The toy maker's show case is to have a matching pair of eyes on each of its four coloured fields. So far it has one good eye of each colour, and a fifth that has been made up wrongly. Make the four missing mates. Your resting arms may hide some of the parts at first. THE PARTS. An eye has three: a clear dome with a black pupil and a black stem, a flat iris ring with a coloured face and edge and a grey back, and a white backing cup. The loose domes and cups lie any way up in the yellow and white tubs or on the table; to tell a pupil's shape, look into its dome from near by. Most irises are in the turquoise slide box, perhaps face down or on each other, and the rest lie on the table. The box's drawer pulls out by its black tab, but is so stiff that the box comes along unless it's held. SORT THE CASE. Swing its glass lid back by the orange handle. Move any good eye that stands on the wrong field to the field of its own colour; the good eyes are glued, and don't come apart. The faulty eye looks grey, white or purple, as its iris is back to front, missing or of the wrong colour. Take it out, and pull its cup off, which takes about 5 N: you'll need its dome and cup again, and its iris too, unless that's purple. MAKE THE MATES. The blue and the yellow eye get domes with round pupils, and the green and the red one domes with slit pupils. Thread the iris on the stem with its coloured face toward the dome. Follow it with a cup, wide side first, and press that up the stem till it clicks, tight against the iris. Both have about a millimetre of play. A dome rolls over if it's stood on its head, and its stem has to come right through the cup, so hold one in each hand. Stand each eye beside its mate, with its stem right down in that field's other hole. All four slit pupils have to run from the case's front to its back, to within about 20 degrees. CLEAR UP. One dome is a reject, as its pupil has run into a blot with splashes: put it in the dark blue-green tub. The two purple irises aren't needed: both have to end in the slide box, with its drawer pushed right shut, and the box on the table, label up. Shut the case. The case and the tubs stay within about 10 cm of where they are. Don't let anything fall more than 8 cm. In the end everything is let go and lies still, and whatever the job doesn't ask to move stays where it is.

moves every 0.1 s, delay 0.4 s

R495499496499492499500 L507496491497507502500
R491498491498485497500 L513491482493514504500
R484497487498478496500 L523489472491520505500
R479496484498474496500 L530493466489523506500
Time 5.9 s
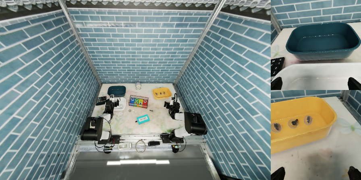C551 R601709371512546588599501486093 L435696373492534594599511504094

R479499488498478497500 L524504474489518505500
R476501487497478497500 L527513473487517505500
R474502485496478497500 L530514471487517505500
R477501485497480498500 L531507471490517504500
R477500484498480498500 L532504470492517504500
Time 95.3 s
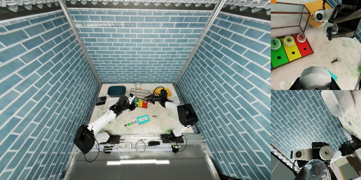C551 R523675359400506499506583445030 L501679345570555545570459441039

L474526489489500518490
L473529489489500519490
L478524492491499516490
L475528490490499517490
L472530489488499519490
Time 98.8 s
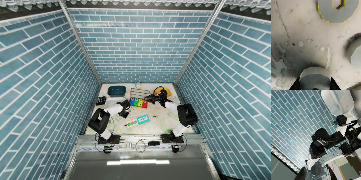C551 R523675359400506499506583445030 L468723331501600502589500455039

hold
hold
hold
hold
hold
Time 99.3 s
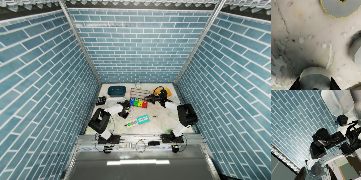C551 R523675359400507499506583445030 L467723330499600500589501455039

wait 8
L500500500500500500515
L500500500500500500515
L500500500500500500511
hold
hold
hold
L500481500
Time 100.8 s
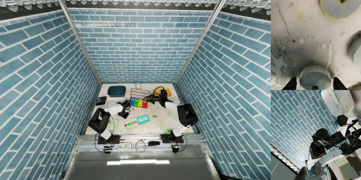C551 R523675359400507499506583445030 L467723330499600500589501455053

L500462500
L509451510500498499500
L516449517501495499500
L521462520499494500492
L521477518496493502492
L515491512494493503495
L514506512494493503500
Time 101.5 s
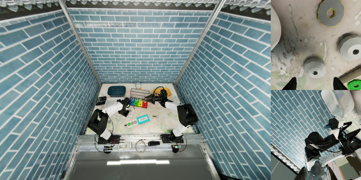C551 R523675359400507499506583445030 L470712334501600503590501456053

L514514513496493502500
L515519514497493501500
L511521510499494500500
L507519508501495499500
L505517507501496499500
